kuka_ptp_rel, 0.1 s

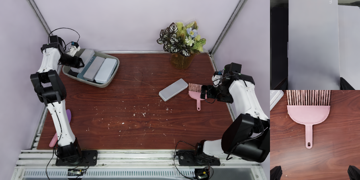R joints -18 81 64 -59 -2 -8, 278 -392 143, 25 -5 -97, -19 -98 0, 94. L joints 15 138 129 -60 21 30, 548 381 105, 40 -26 -88, -35 -93 12, 69. Camera -111 10 846, 53 0 -85, 0 -100 0

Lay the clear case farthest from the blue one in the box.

R: GRIP(94.6)
L: PTP_REL {A1 0.04, A2 -0.04, A3 -0.40, A4 0.37, A5 0.00, A6 0.04}
L: GRIP(49.2)
